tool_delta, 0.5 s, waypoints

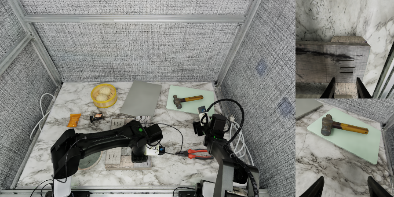R 286 768 486, -4 55 83, 95 -23 20, 71. L -40 796 299, 0 100 0, 2 0 -100, 30. Camera 872, 0 77 64, 100 0 0

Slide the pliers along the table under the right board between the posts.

R423489430562457425499 L376480460506509424499
